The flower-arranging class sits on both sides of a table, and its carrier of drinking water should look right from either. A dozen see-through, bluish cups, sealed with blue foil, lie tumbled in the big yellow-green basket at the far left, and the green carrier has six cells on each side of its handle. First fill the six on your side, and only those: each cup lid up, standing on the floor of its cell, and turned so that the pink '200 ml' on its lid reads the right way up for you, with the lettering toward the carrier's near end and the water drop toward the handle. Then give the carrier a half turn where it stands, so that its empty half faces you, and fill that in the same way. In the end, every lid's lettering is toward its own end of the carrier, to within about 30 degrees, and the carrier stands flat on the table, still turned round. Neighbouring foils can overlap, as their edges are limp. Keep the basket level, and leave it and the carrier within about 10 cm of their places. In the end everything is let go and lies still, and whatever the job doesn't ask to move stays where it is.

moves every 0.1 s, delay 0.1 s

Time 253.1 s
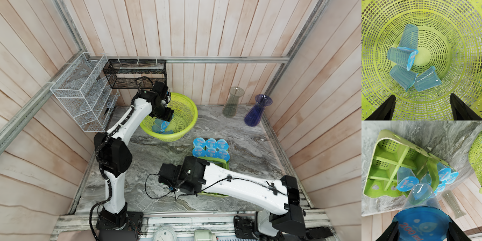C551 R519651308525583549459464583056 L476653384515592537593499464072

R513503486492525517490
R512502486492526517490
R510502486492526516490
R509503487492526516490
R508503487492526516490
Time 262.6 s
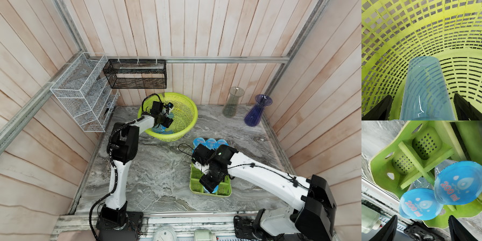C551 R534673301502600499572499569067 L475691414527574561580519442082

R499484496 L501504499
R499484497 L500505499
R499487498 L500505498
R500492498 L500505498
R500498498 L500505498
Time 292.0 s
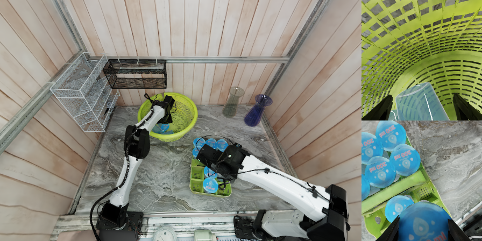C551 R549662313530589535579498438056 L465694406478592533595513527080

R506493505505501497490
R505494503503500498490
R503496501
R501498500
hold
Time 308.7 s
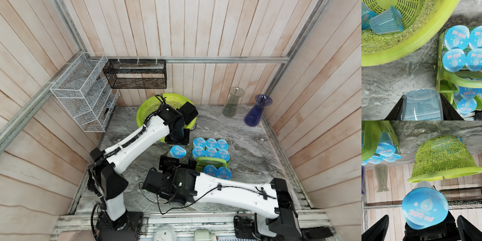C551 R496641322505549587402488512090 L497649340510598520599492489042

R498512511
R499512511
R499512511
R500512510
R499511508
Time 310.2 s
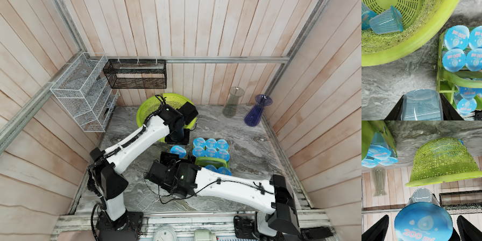C551 R495644327503551586401487511090 L497649340510598520599492489042

hold
hold
R501501500501500500460
R501501500501500500460
R501500500500500500460
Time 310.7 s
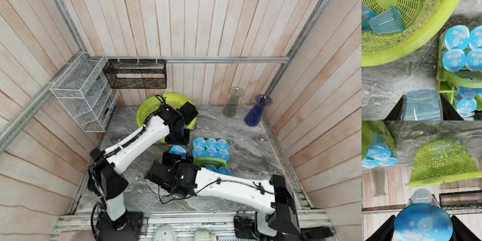C551 R495645327503551586401487511065 L497649340510598520599492489042

R501499500500500500460
R501499499500501500460
R501499499500501500460
R501499499500501500460
L499501500500500501535
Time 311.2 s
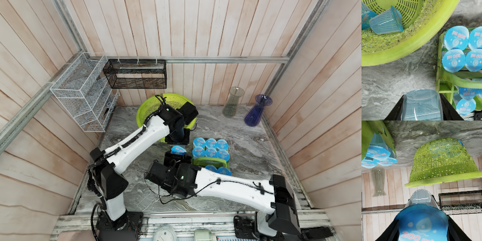C551 R495645327503551586401487511057 L497649340510597520599492490042

L499501500500500501535
L499501500500500501530
R498497501 L499502500
R497496502 L499502500
R496496502 L499502500
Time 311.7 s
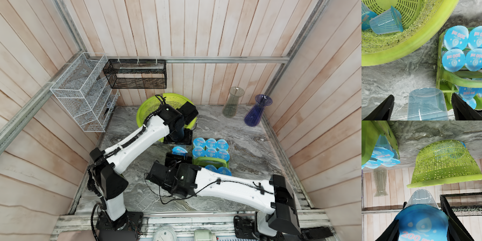C551 R496646327504552585401489512057 L497649340510597520599492489076

R497497502
R497497501 L500498501
R498499501 L499495502
R497497495 L498486507502500499500
R497496490 L496481512502501499500
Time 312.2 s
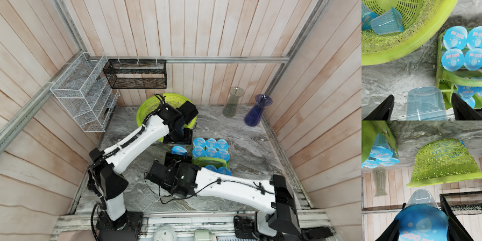C551 R496645327504551586401488512057 L497647340511597521599492489076

R499495481500502503490 L491482523504504499500
R501496472498503503490 L486485533506505500500
R504499476498503502490 L486496526504505501500
R509502482497506503490 L487502530504507502500
R514507486496509505490 L488506535505509503500
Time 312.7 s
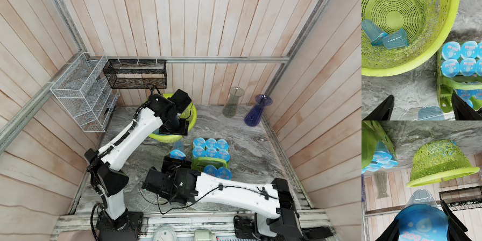C551 R494642320501553585403480513057 L493638348514595528598490485076

R514507487496510507490 L488506542507509502500
R513508485495510509490 L487508546508509502500
R512510485493511510490 L488509546508510501500
R512509486493511511490 L488510547507510501500
R513508487493512512490 L488515547506510501495
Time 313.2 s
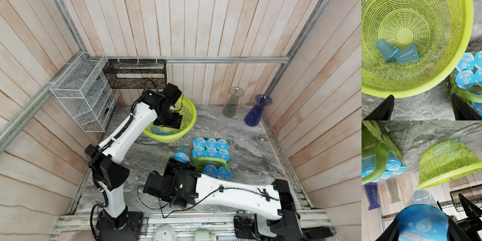C551 R498643317505557582408470527057 L485640362512594533597496476076

R513509487493512512490 L488517547506509500495
R513508486493512511490 L490518544505509499500
R515507486492514513490 L489521542504508499500
R516506485492516514490 L489527540503507499500
R514504487493513512490 L494522531502506499500
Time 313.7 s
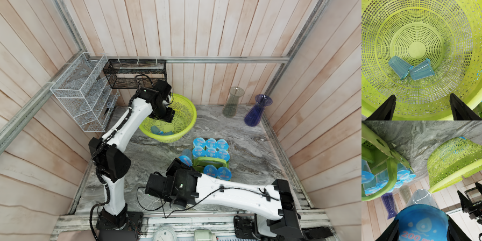C551 R502646315508563577420458543057 L477646376512593536595500469072

R515504487493515512490 L497519524502505498500
R516504487493517514490 L500518518501504498500
R518503487492520516490 L501515513500503498500
R519504487492522517490 L501514510
R519503488492523517490 L502512507
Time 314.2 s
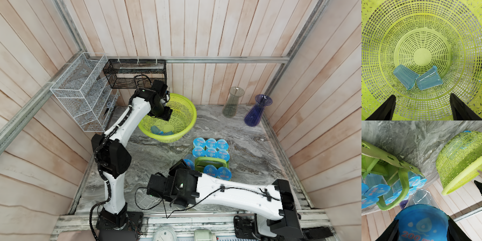C551 R504648311511570571438449560057 L474650383512592538594502465072

R520502489492524517490 L502510506
R519502489492524517490 L502509506
R518502489492524516490 L501509505
R517503489492524516490 L501507503
R517503490492525516490 L501504501
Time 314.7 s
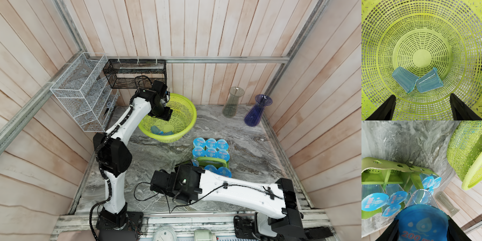C551 R508650309513578562469444577057 L475653384514592537593500464072

R517504490492525516490
R516504491492525515490
R515505491491525514490
R515506491491526514490
R514506491491526514490
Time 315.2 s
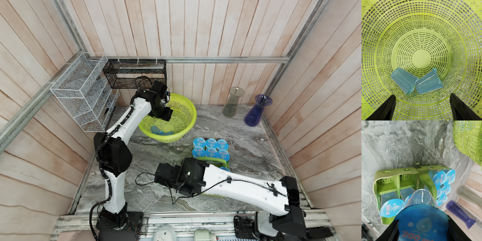C551 R511652309514584552504447585057 L475653385515592537593500464072

R513506492491526514490
R513505493492526514490
R513506493492526513490
R512507494492526513490
R512508494491525513490
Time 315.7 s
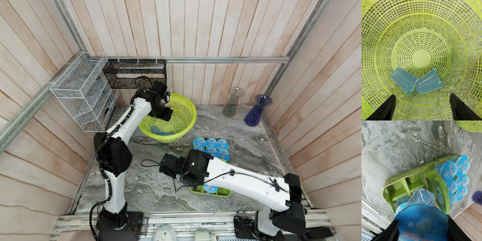C551 R514654310513590541539457581057 L475653385515592537593500464072

R511509496491525513490
R510509497491525513490
R508509498491526513490
R508509499491526514490
R508509500492526514490
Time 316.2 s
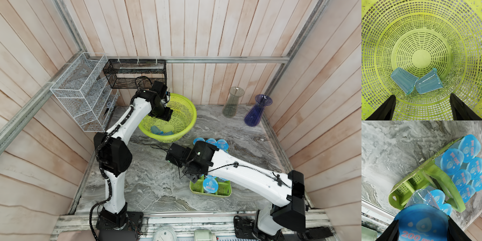C551 R516656312510594531568471567057 L475653385515592537593500464072

R508509500492525514490
R507508502492525514490
R506507502493522513490
R505506500493518510490
R504505498494514509490
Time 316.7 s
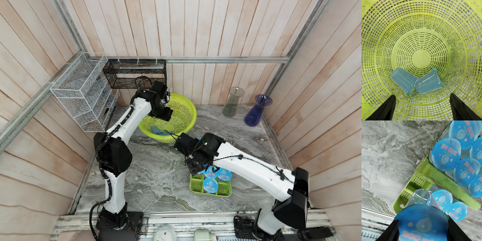C551 R519659317504597523589485544057 L475653385515592537593500464072

R504505497494513508490
R505505498495512508490
R505504497495511507490
R504503496495509506490
R503503496495508506490
